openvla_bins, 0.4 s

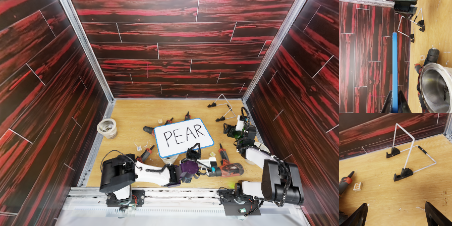R 393 83 915, -7 -45 89, 97 17 17, 78. L 149 172 747, 44 -63 64, 5 73 68, 5. Camera 897, -1 -63 -78

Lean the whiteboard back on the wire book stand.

110 106 99 107 101 143 188 120 114 122 131 158 135 0
